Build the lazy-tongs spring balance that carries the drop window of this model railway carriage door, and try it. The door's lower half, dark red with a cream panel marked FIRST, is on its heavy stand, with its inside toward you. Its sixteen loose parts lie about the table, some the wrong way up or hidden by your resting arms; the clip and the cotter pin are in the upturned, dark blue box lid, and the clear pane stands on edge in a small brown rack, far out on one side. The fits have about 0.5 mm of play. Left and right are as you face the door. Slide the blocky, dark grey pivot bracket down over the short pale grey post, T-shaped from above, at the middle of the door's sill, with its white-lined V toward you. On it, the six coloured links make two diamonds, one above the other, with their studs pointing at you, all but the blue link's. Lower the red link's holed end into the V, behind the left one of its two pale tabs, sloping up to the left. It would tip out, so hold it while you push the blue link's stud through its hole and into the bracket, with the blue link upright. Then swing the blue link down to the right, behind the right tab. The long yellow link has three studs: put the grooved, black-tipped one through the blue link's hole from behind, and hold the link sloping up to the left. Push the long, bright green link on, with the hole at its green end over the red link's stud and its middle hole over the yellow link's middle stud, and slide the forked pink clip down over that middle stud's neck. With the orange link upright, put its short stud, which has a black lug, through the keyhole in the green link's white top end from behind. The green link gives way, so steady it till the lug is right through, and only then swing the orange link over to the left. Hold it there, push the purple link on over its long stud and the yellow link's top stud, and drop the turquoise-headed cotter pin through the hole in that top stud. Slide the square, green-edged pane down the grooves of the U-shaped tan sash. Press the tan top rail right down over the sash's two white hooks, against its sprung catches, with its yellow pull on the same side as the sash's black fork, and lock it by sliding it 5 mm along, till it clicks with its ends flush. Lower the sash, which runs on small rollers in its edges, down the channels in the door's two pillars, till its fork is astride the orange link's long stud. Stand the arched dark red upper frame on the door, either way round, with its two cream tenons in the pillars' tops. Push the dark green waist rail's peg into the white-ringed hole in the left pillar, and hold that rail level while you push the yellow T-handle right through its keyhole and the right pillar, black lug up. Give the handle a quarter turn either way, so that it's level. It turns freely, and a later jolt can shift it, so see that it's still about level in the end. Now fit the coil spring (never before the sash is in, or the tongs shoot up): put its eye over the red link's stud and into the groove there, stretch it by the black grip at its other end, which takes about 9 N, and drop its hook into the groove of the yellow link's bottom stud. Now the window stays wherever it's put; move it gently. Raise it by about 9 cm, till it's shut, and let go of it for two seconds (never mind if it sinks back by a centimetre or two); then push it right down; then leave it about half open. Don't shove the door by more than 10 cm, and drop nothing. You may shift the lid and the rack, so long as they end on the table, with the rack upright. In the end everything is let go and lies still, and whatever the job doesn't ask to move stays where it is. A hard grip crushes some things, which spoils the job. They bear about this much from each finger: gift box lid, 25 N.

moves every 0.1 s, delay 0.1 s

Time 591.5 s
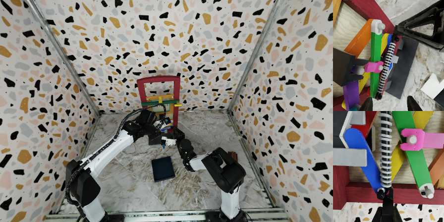C546 R510678379474502597496400501011 L486664365535577554542538418039

R527517513496512503490
R527517512495512503490
R527517512495512503490
R527517512495512503490
R527517512495512502490
R527517512495512503490
R527517512495512503490
R527517512495512503490
R527517512495512502490
R527517512495512502490
R528518513495512502490
R530518513495512503490
R530519513495512502490
R531519513495512502490
R531520513495512502490
R531521513495512502490
R531522513495512502490
R532522513495512502490
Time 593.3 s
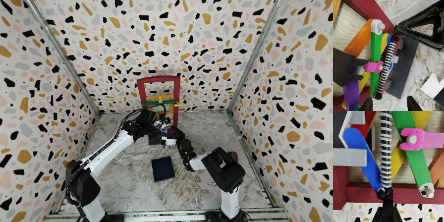C546 R510678379474501597497400500011 L486664365535577554542538418039

R532522513495512502490
R532522513494512502490
R531521513494512502490
R531521513494512502490
R531521513494512502490
R531521513494512502490
R531521513494512502490
R532521513494512502490
R533522513494513502490
R535522513494513502490
R536523513494513502490
R536523513494513502490
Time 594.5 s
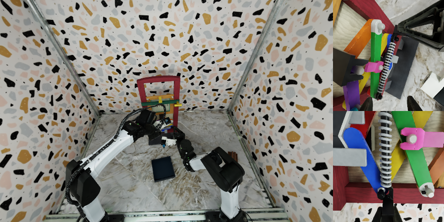C546 R510678379474500597497400499011 L486664365535577554542538418039

R537523513494513502490
R537523513494513502490
R537524512494514502490
R537523512494514502490
R537523512494514502490
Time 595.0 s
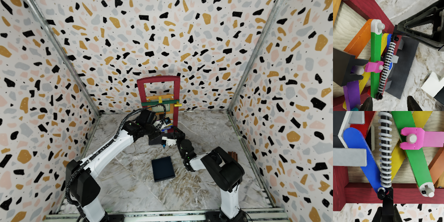C546 R511678379473500596497400499011 L486664365535577554542538418039

R537523512493514501490
R536523512493514501490
R536522512494514500490
R534520512495513499490
R534520512495513499490
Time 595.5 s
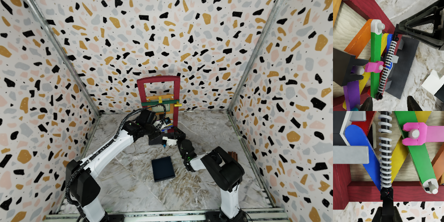C546 R511679379474500596500400500011 L486664365535577554542538418039

R534519512495513499490
R533520512495513498490
R533520512495513498490
R532521512494513498490
R531522512494513498490
R531523512494513497490
R530525511493513497490
R530525511493513497490
R529527511493513497490
R529527511493513497490
R529527511492513496490
R529527511492513496490
R529527511492513496490
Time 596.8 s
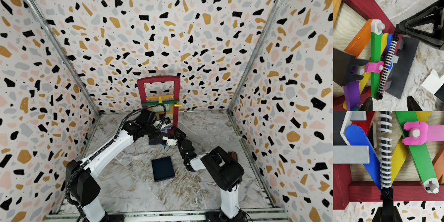C546 R511679379474500596501400500011 L486664365535577554542538418039

R529527511492513496490
R529527511492513496490
R529527511492514496490
R529527511492513496490
R529527511492513496490
R529527511492513496490
R529527511492513496490
R529527511492514496490
R528527512492513496490
R527527512492513496490
R527527512492513496490
R526527513492514496490
R526527513492513496490
R525527513492513496490
R526527513492514496490
R526527513492514496490
R526527513492513496490
R526526513492514496490
R526526513492514496490
R526526513492514496490
R526526513492514496490
R526526513492514496490
R525526512493513496490
R525526512492513496490
R523526512493512496490
R521526511493512496490
R519526511493511496490
R518526510493510496490
R516526510492509496490
R514525509492509496490
R512525509493508496490
R511525509493507496490
R510525509493507496490
R509525508493507496490
R509525508493507496490
R510525508493507496490
R510525508493507496490
R510525508493507496490
R510525508493507496490
R510525508493507496490
R510525508493507497490
R510525508493507496490
R509524508493507497490
R508524508493506496490
R506523507493505497490
R504522506494505497490
R501520505494504497490
R499519504495503497490
R498518503495502497490
R498517502496501497490
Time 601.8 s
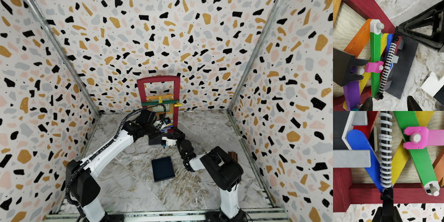C546 R510679379473500596501400500011 L486664365535577554542538418039

R496516501496500497490
R494515500496500497490
R493514500497499497490
R493514500497499497490
R493514500497499497490
R493514500497499497490
R493514500497499497490
R493514500497499497490
R493514500497499497490
R493514500497499497490
R493514500497499497490
R493514500497499497490
R494512500497499498490
R494511500497499498490
R495509500
R496507500498499498490
R497506500499499499490
R498505500
R498505500499500499514
R497505500499500499513
R497505500499499499511
R479505494499491499500
R465505490499485499500
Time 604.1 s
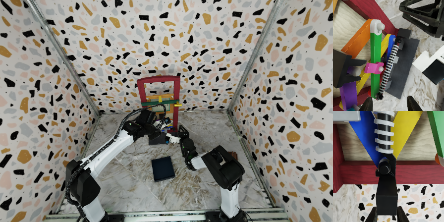C546 R520679383488500599500400500023 L486664365535577554542538418039

R463505489499484499500
R470505492499486499500
R479504496499488499500
R485504498499491499500
R489503499499493500500
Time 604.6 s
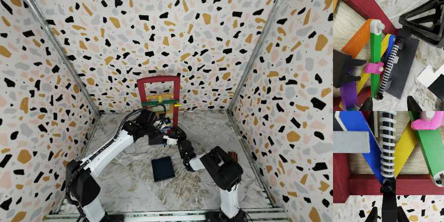C546 R514680380480501598500400501023 L486664365535577554542538418039

R492501499500495500500
R495499500
R498498500
hold
R500498501
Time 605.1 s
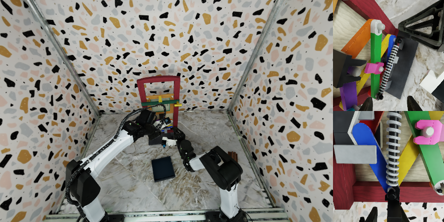C546 R511681380475502597499400502023 L486664365535577554542538418039

R501498501
R501498501
R501498501
R501498501
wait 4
L493502492497496500500
L486504484494491499500
R500498496 L470510466488483499500
R500498492 L457509451485476499500
R503496482500500502500 L445506442483470499500
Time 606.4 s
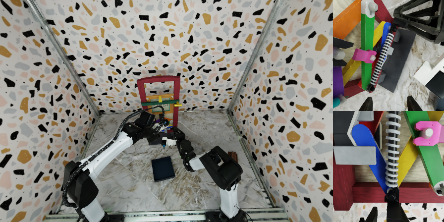C546 R511681380474502597499400502023 L482668360530581550549532419039

R506495472499500503500 L440505440481467499500
R506487463497502511500 L435510442479464500500
R505480461494504519500 L432516442477463501500
R497463465493506533500 L427519445476462502500
R494452470490507543500 L425519446475462502500
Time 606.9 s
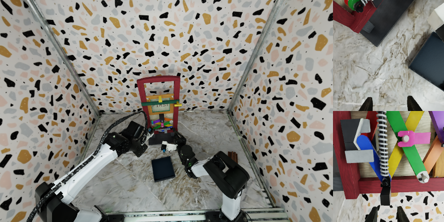C546 R510677369474502596509401504023 L462670339515591539576515437039

R490446477489507549512 L424517450475462502500
R488444484488506552512 L425517452474462501500
R486442494489506554507 L428517458474463500500
R486444499488505554500 L433517462474464499500
R485445505488504553500 L448513469479471498500
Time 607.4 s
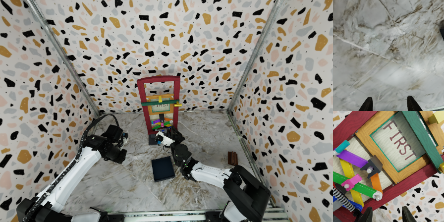C546 R502652362478495597565425511035 L433676327500599517598504478039

R485444509489503553500 L462511474482478498500
R486444515491503551500 L481509480486488498500
R485448521491503549500 L492506484490494499500
R487465521492502537500 L499503487493497499500
R489479518493501527500 L500502488494497499500
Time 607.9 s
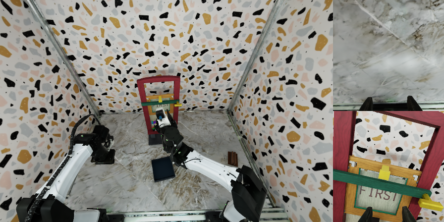C546 R493623369485487598598483513035 L420679323499600504600501500039

R496496510494501514500 L500501488494497499500
R499504505495501507500 L500501488494498499500
R502508502496501502500 L499501490495498499500
R502507501497501501500 L499501494497499500500
R502505501497502500500 L499501497
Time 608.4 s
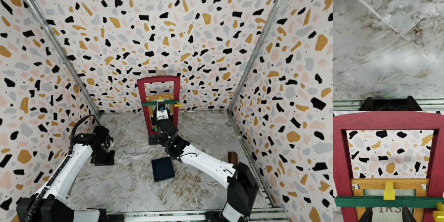C546 R491619372487489598599501513035 L420679321500600500600500502039

R501505500
R502503501
R502501500
hold
hold
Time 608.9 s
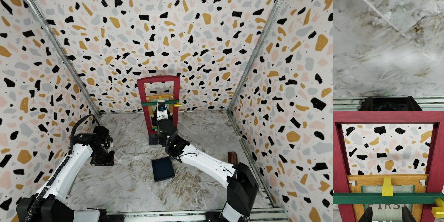C546 R491620372489491599599501512035 L420679320500600499600500502039

R501497500
R500498500
hold
hold
hold
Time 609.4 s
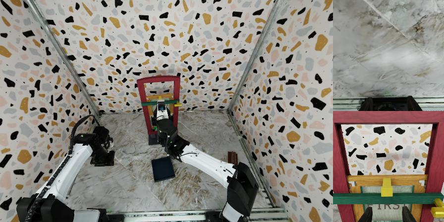C546 R491620372489491599599501511035 L420679320500600499600500502039

hold
R499499504
R499500508
R497500515
R497503519
R498504517
R496504514
R495503512
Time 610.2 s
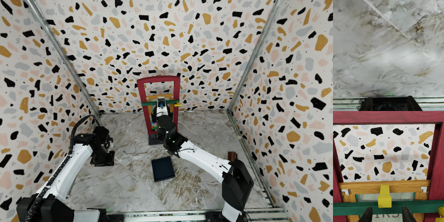C546 R491620377491491599600502509035 L420679320500600499600500502039

R495501512
R496503510
R496504509
R495504509
R496503509
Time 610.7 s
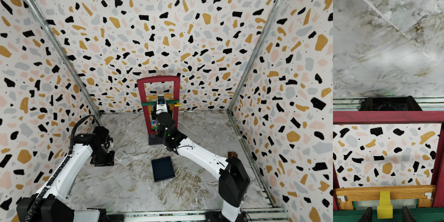C546 R491619381491490599600502509035 L420679320500600499600500502039

R496504509
R497504507
R496504505
R497504504
R497504503
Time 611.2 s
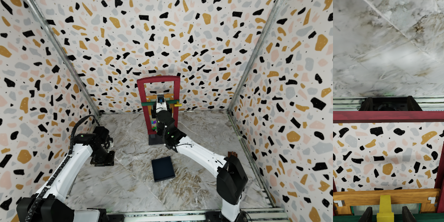C546 R491619383491491599600502509035 L420679320500600499600500502039

R497504502
R497504502500499499473
R497504502500499499473
R497503502500499499486
R498503502500499499492
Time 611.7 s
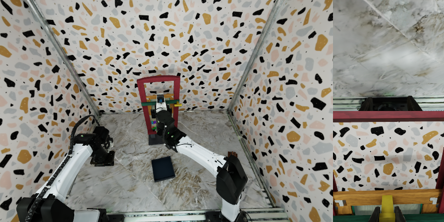C546 R490620383490491599599502510017 L420679320500600499600500502039

R498502502500499499492
R498502502500499499492
R498502502
R498502501
R498502501
R498502501
R498502501
R498502501
R498502501
R499502501
R499499501
R499496501500499501490
R499489501501499501490
R500483500502499502490
R500479500
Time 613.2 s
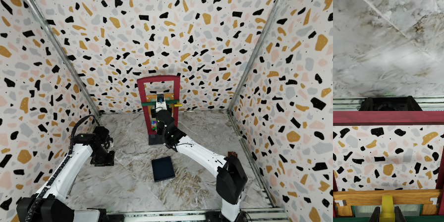C546 R490618383490490599599502510017 L420679320500600499600500502039

R501477500
R501475500
R501474500
R501473499
R502473499
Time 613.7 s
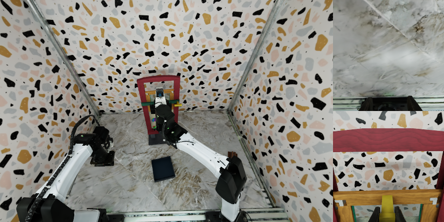C546 R490611384490490599600501510017 L420679320500600499600500502039

R502472499
R502471498502499502490
R502472498502499503490
R503474498503499503490
R503476498503499503490
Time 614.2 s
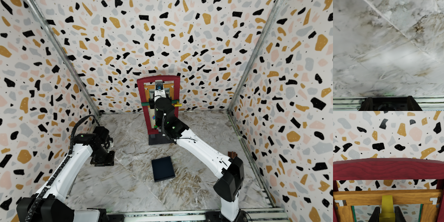C546 R490602384490490599600501510017 L420679320500600499600500502039

R503477498503499504490
R503477498503499504490
R503478497503499504490
R503481497504499504490
R503483497504499504490
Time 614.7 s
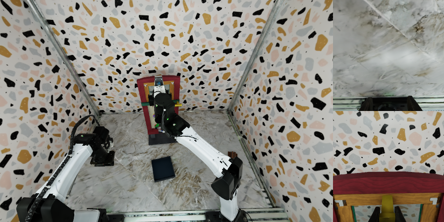C546 R490597384490490599599501510017 L420679320500600499600500502039

R503485498503499504490
R503485498503499504490
R503486497504499504490
R503487497504499504490
R503487497504499504490
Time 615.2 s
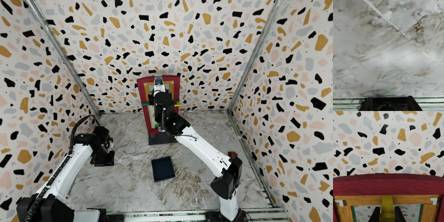C546 R490597384490491599599501510017 L420679320500600499600500502039

R503487497504499504490
R503487497504499504490
R503487497504499504490
R503488497504499504490
R502489497503499503490
R500491496503499503490
R499493497502499502490
R498495497
R498497498501499501490
R498498498
R498498498501499501519
R498498498501499501519
R498500498500500500515
R499509499496502497500
R499513499495502496500
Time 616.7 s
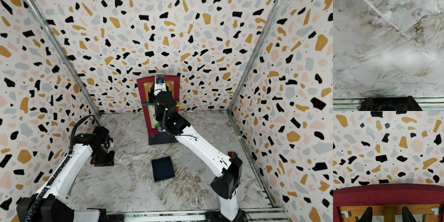C546 R489593384488485598599505513035 L420679320500600499600500502039

R501513500495503496500
R501512500495502496500
R500510500496502496500
R500507500497501497500
R500504499
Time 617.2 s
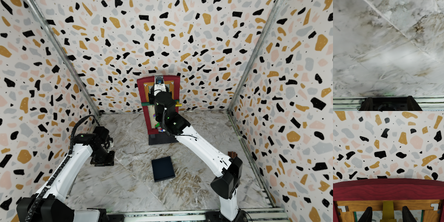C546 R490596384489489599599502512035 L420679320500600499600500502039

hold
hold
hold
hold
hold
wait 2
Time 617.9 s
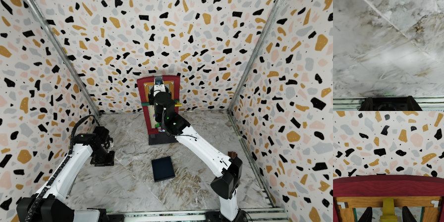C546 R489597384489490599599501511035 L420679320500600499600500502039

hold
R500498499
R501497499
R501497499
R501497499
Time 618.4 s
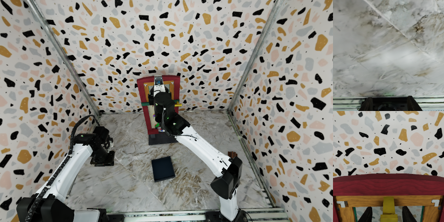C546 R489597384489491599599501511035 L420679320500600499600500502039

R500497499
R501496499
R501496499
R500496499
R501497499
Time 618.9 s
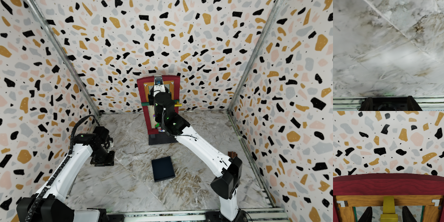C546 R489597384489491599599501511035 L420679320500600499600500502039

R501497499
R500497499
R500498500
hold
hold
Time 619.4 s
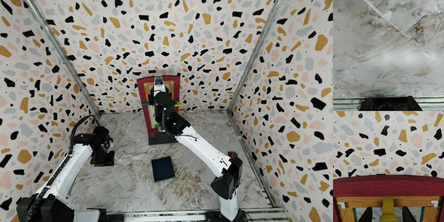C546 R490596384489490599599501511035 L420679320500600499600500502039

hold
hold
hold
hold
hold
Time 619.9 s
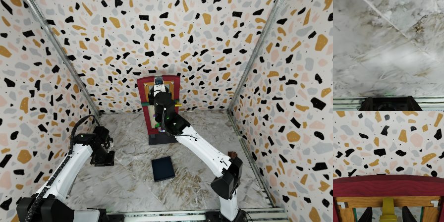C546 R490596384489490599599501511035 L420679320500600499600500502039

hold
hold
hold
hold
R500502501
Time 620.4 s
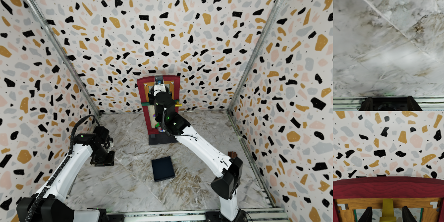C546 R490596384489489599599502511035 L420679320500600499600500502039

R501504502
R502507503499501500500
R503509503498501499500
R503512504
R502511504
R502511503
R502508502499500500473
R502508502499500500473
R502506502499500500486
R501505501499499500492
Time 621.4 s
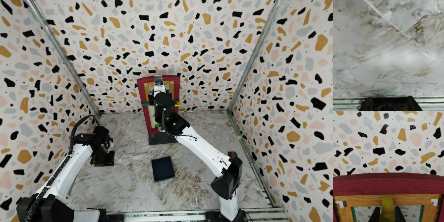C546 R490597384490490599599501510017 L420679320500600499600500502039

R501504501499499500492
R501504501499499500492
R501501501
hold
hold
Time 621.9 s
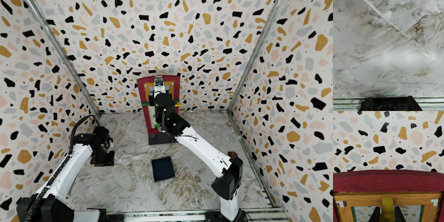C546 R490598384489491599599501511017 L420679320500600499600500502039

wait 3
R500504501
R499507501
R498513501498500498490
R496518501498500498490
R496521502498500497490
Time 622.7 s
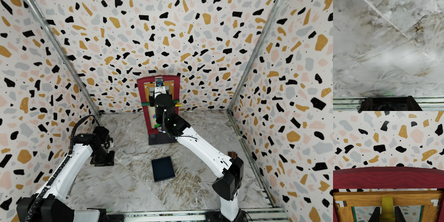C546 R490600384488492599599501512017 L420679320500600499600500502039

R495525502498500497490
R495525502498500497490
R495527502
R495528502
R495529502
